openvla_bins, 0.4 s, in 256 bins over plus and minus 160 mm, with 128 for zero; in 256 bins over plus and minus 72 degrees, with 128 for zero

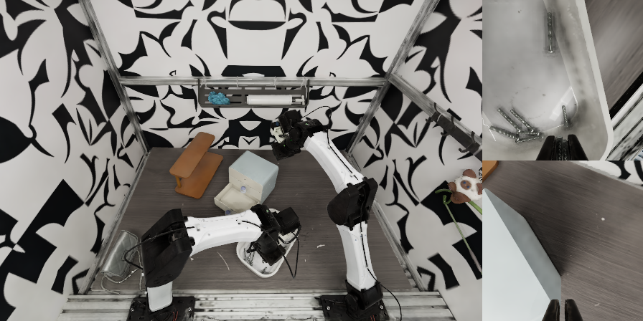R 155 -23 872, -20 29 94, 92 -27 28, 3. L 94 321 709, 15 69 71, 58 52 -63, 8. Camera 820, 2 -69 -72

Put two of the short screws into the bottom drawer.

128 128 128 128 128 128 9 128 124 129 128 126 126 0
